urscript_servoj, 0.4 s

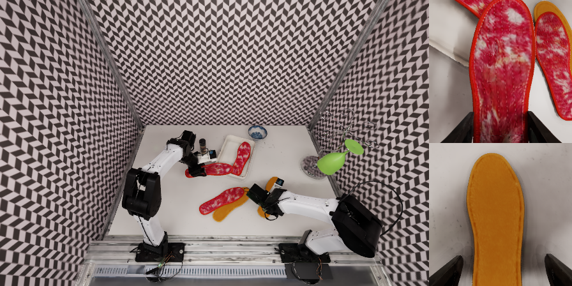R joints 49 82 37 -39 35 77, 218 -201 31, 47 -32 -82, -52 -86 3, 90. L joints -17 102 80 -55 26 59, 341 130 109, 6 -48 -88, -98 -20 4, 59. Camera -116 69 889, 63 1 -78, 0 -100 -1
servoj([0.8531, 1.4331, 0.6478, -0.6787, 0.6059, 1.3479]) # right
rq_move(10) # right
servoj([-0.2888, 1.7843, 1.3891, -0.9517, 0.4494, 1.0322]) # left
rq_move(93) # left

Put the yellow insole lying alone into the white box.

servoj([0.8496, 1.4888, 0.6000, -0.5359, 0.6049, 1.3219]) # right
rq_move(7) # right
servoj([-0.5737, 2.0315, 1.6666, -0.6545, 0.0213, 0.0305]) # left
rq_move(148) # left
